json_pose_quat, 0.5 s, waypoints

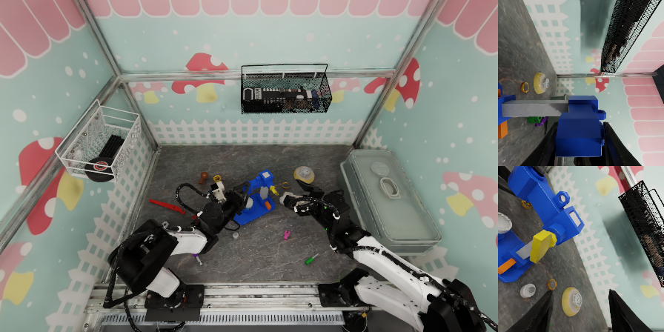R 309 -128 223, 85 48 -23, 43 -37 82, 57. L 329 51 196, 80 -60 4, -4 2 100, 42. Camera -115 47 883, 63 -1 -78, -1 -100 0
{"right": {"position": [0.309, -0.128, 0.223], "rotation": [0.152, 0.568, 0.538, 0.603], "gripper": 0.057}, "left": {"position": [0.329, 0.051, 0.196], "rotation": [0.645, 0.622, 0.304, 0.324], "gripper": 0.042}}

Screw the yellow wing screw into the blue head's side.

{"right": {"position": [0.289, -0.100, 0.219], "rotation": [0.226, 0.431, 0.624, 0.611], "gripper": 0.058}, "left": {"gripper": 0.027}}
